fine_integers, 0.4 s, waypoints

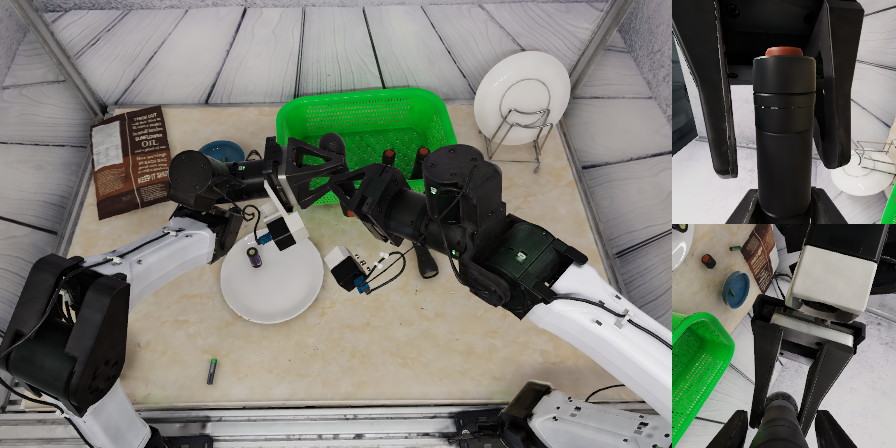R 296 -39 319, 63 69 -34, 1 43 90, 41. L 336 -30 315, -7 -98 18, -5 -18 -98, 27. Camera -24 -5 800, 49 -3 -87, -8 -100 -1
29615,-3893,31938,4931,21385,13381,4126,33555,-3020,31481,-323,-19587,23433,2670

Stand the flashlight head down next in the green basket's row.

29670,-3867,31684,4995,21459,13378,3478,33440,-2970,31437,-311,-19577,23396,0
